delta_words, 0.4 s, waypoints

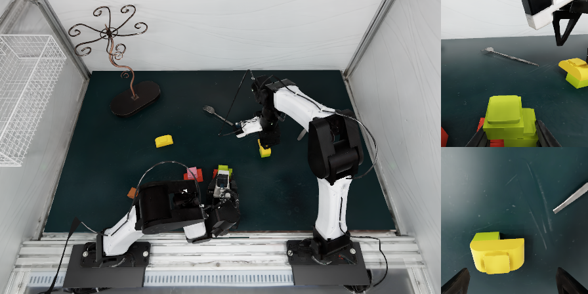R 146 792 498, -2 100 4, -14 -4 99, 83. L 4 820 356, 11 13 99, 99 1 -11, 46. Camera 861, -1 87 50, 100 1 0

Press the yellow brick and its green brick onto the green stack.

R right 3 down 4 near 12 tipnear 3 ccw 2 tipright 2 open 1 L right 0 close 4
